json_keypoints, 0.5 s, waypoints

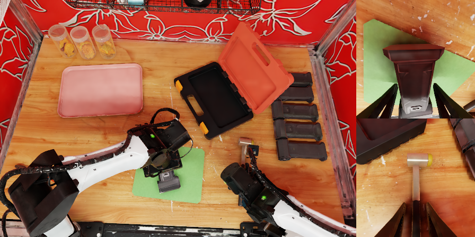R 197 -228 14, 63 -11 -77, -15 -99 2, 40. L 203 28 30, 4 -11 -99, 25 -96 12, 72. Camera -2 -4 852, 41 -1 -91, 0 -100 2
{"right": {"points": [121.5, -214.5, 107.0, 201.1, -197.8, 13.7, 192.1, -257.5, 14.9]}, "left": {"points": [198.2, 41.5, 148.7, 214.3, -16.2, 35.1, 190.9, 71.9, 24.1]}}

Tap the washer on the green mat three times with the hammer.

{"right": {"points": [121.5, -214.5, 107.0, 201.1, -198.0, 13.8, 192.2, -257.3, 14.9]}, "left": {"points": [220.1, 49.5, 147.6, 229.0, 2.2, 27.6, 205.1, 95.1, 27.6]}}
